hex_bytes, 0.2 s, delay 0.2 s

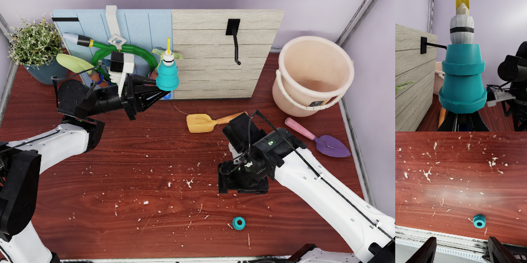R 131 730 207, -15 99 -4, 99 16 4, 61. L -46 576 391, 97 -16 16, 13 -19 -97, 11. Camera 861, 5 90 44, 100 -5 0

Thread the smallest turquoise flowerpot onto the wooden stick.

7F281782E7EF7D282A4C5800800800800800800FFF
